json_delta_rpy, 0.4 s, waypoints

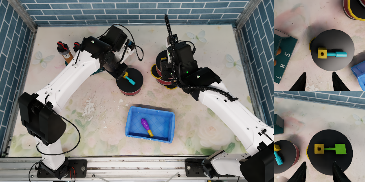R 388 -131 202, 69 15 -71, 21 -98 0, 44. L 383 69 149, 22 -15 -96, -65 -76 -3, 47. Camera 10 -12 845, 37 1 -93, 0 -100 -1

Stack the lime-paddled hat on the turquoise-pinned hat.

{"right": {"position": {"x": 0.0, "y": -0.1, "z": 0.0}}, "left": {"position": {"x": 6.2, "y": -12.9, "z": 1.1}, "rotation": {"roll": -0.2, "pitch": 2.5, "yaw": -3.0}, "grip": 0.49}}
